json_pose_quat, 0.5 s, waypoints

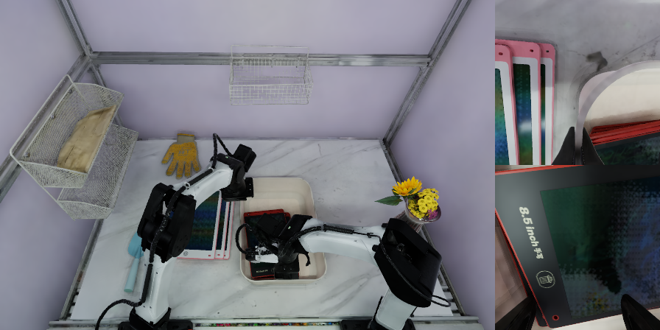R 196 -57 37, 13 -1 -99, 99 0 13, 80. L 409 74 69, 22 -13 -97, 1 -99 14, 4. Camera -126 65 895, 63 -1 -77, -1 -100 1
{"right": {"position": [0.196, -0.057, 0.037], "rotation": [0.050, 0.708, 0.704, 0.042], "gripper": 0.080}, "left": {"position": [0.409, 0.074, 0.069], "rotation": [0.069, 0.991, 0.011, 0.112], "gripper": 0.004}}

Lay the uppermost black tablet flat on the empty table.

{"right": {"position": [0.216, -0.057, 0.042], "rotation": [0.093, 0.698, 0.705, 0.085]}, "left": {"rotation": [0.066, 0.991, 0.010, 0.112], "gripper": 0.000}}
